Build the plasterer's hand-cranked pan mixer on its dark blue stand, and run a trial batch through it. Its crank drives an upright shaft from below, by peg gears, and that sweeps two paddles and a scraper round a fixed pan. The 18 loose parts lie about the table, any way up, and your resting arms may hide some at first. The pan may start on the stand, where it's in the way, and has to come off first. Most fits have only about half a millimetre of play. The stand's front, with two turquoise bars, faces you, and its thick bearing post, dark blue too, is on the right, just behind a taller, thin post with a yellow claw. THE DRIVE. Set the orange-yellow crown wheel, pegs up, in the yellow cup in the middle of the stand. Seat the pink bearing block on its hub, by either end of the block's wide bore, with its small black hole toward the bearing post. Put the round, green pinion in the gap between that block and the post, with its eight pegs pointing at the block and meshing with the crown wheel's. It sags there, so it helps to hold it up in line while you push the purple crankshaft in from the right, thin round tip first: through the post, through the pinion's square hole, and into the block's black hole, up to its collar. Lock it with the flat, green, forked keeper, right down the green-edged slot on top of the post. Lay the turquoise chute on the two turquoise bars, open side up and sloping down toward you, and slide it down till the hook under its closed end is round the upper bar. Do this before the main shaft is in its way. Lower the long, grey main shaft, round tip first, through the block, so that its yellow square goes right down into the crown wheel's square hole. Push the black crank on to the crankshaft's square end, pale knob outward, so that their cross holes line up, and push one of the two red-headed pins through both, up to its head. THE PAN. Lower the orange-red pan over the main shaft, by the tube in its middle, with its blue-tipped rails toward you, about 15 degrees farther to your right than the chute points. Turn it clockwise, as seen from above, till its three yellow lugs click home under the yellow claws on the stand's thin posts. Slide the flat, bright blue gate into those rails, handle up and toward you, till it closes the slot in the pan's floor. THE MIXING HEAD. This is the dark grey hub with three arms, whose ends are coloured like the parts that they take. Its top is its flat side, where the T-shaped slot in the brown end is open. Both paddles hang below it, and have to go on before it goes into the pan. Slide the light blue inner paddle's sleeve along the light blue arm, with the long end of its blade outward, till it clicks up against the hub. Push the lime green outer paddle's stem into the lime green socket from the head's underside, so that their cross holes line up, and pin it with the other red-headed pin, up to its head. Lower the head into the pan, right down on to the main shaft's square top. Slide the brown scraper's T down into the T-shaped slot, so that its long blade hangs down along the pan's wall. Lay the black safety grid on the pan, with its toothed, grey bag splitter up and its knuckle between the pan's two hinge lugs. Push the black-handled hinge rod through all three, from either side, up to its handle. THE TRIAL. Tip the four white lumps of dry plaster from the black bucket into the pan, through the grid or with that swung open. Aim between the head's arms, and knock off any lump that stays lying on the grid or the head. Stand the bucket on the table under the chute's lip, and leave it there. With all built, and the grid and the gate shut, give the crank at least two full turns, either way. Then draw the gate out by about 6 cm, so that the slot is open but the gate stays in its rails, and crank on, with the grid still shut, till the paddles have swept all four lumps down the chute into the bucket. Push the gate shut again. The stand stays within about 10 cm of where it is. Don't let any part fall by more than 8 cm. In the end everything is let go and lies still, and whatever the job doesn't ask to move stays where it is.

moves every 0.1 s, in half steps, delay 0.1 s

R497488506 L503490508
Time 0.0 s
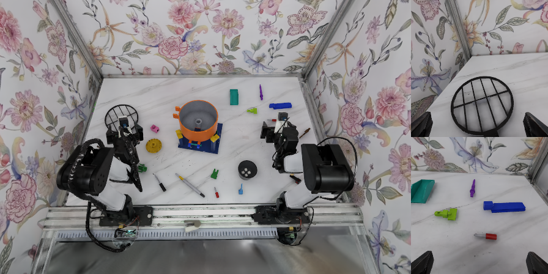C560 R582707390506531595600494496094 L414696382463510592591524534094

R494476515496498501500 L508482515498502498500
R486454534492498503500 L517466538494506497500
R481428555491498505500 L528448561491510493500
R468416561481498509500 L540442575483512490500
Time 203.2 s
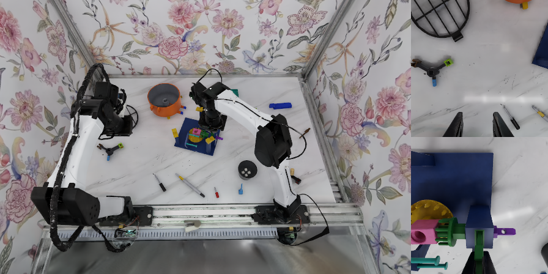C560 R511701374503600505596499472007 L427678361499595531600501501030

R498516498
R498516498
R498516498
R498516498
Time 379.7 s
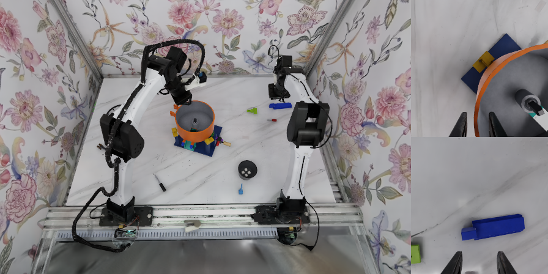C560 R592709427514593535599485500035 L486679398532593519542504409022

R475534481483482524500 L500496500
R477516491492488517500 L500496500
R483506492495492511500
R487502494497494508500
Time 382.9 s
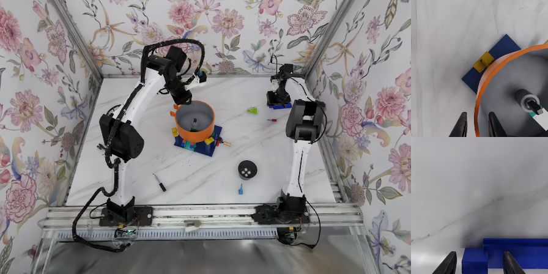C560 R590724428498596527599499510047 L486679398532593519542504409022

R498506498
R497506496
R497506494
R497506494
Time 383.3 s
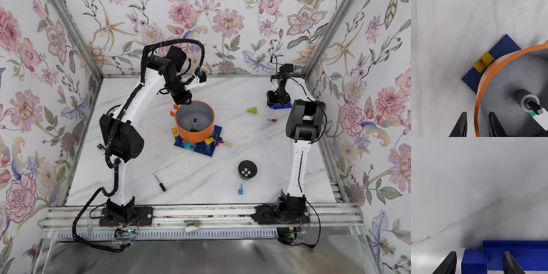C560 R590724429498596528599499510047 L486679398532593519542504409022

R497504496
hold
hold
hold
R500498500500500500460
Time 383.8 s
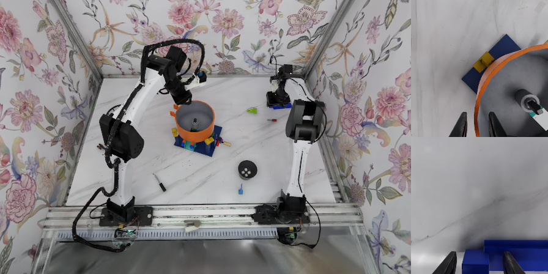C560 R590725428499596527599499510047 L486679398532593519542504409022

R500498500500500500460
R500498500500500500473
R500498500500500500478
R502498500500500500478
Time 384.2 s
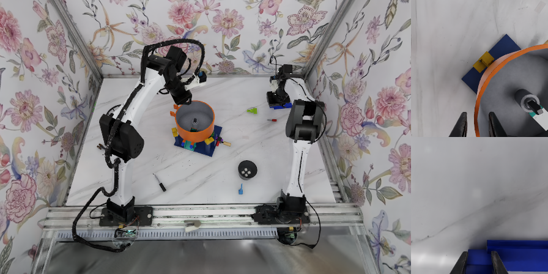C560 R590725428499596527599499510023 L486679398532593519542504409022

R502498500500500500478
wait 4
R502480500 L488484498498496500500
R500464500 L475468497498492500500
R500436498 L443456483496476501500
R500414500 L411460471490462503500
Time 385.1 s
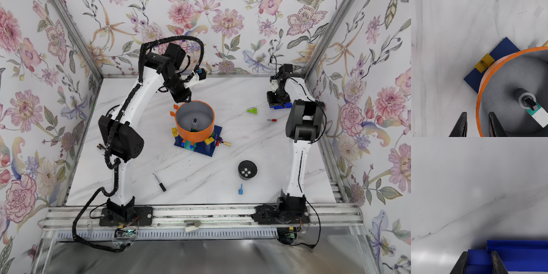C560 R590723428499597526599499511023 L485674398533592522543506410022

R478392485498496498490 L375470452484442504500
R455378468496494499490 L353470441485430506500
R420380444492488497490 L347488425485420506500
R394382427489486495490 L349502423485416506500
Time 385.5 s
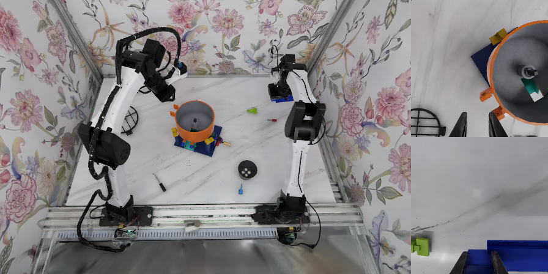C560 R587711428499597525599498513023 L467666391527592527565502424022

R380380415493484495490 L358526416487414506500
R382376415497486494490 L366538419489414506500
R389386406499488494490 L380552419493418505500
R396406397497490492490 L393556425497422504500
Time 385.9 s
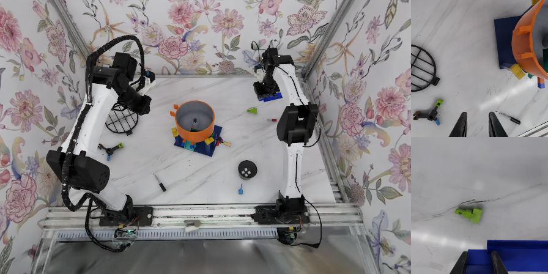C560 R566697417499598520596496526023 L445667375515595529590499457022

R402428386495490493490 L415558439499434504500
R404436384495488491490 L429554451499442504500
R410440381497488492490 L447546469499456504500
R414442380501488492490 L457542477497464504500
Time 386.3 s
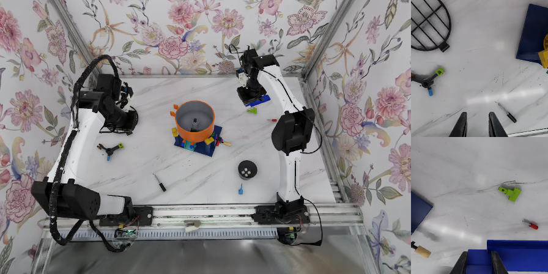C560 R547688401501599517592493538023 L433673363506595531599498487022

R420450371501486492490 L471532492497476504500
R426456369503486494490 L480526499497484504500
R432466366505486495490 L484522502497490504500
R436474365506486497490 L486522500495492505500
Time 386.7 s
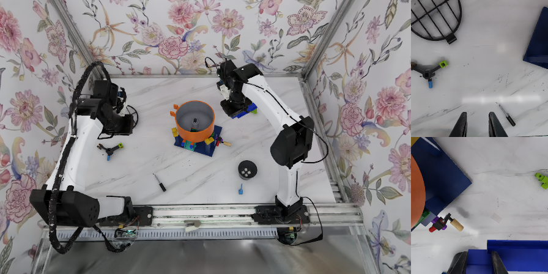C560 R531683381503599515586490551023 L430675361503595532600498497022

R438484367508484501490 L486520500495494507500
R437492373511484505490 L488520498495494507500
R435506377511484511490 L488518500495496505500
R430516384512484515490 L492512499
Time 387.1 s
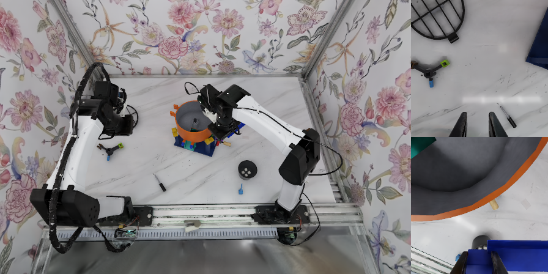C560 R519684357503599516576488564023 L429677360501595532600499499022

R426534395509484521490 L496508501
R418546402507484525490 L500506502
R415566418504486528490 L500506500
R410578429502488530490 L502504502
